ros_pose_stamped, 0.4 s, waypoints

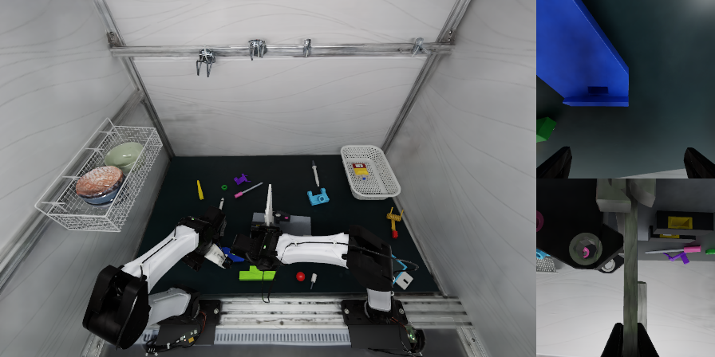R 254 42 135, 86 -9 -49, 9 100 -3, 8. L 180 287 64, 13 25 -96, -89 46 0, 94. Camera -134 37 862, 65 1 -76, 0 -100 -1
right_pose: {position: {x: 0.2538, y: 0.0423, z: 0.1349}, orientation: {x: 0.030, y: 0.864, z: -0.034, w: 0.502}}
right_gripper: {position: 0.0080}
left_pose: {position: {x: 0.1802, y: 0.2871, z: 0.0645}, orientation: {x: -0.515, y: 0.846, z: 0.075, w: 0.121}}
left_gripper: {position: 0.0944}

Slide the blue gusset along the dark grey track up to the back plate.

right_pose: {position: {x: 0.2565, y: 0.0422, z: 0.1328}, orientation: {x: 0.040, y: 0.860, z: -0.029, w: 0.507}}
right_gripper: {position: 0.0000}
left_pose: {position: {x: 0.1976, y: 0.2419, z: 0.0545}, orientation: {x: -0.523, y: 0.850, z: 0.030, w: 0.052}}
